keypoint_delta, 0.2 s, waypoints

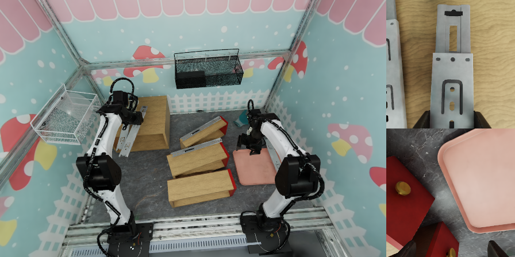R 246 716 429, -18 98 1, 93 17 -33, 69. L -322 639 587, 6 83 55, 100 -1 -9, 41. Camera 863, -2 77 63, 100 3 0

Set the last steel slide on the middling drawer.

R559518484522509521542490564 L492508555426497512507495497
